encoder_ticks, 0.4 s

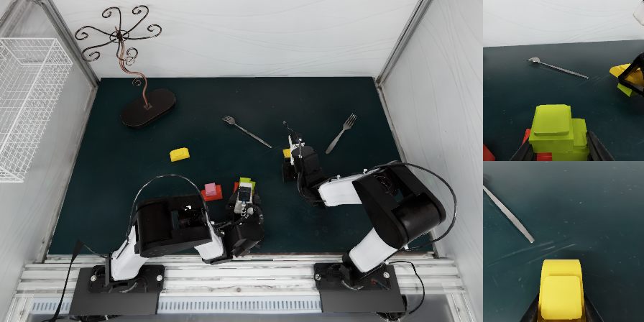R joints 26 95 28 28 13 10, 357 -173 45, 79 13 -60, 17 -99 0, 31. L joints -76 124 39 63 -68 -19, 242 -25 62, 98 -12 -14, -13 -99 -2, 46. Camera -115 -15 861, 50 1 -87, -1 -100 -1
2345,3126,2363,2370,2198,2163,31,1184,3458,2497,2766,1280,1833,46

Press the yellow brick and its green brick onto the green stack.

2345,3129,2364,2367,2196,2162,0,1184,3464,2494,2781,1277,1834,42
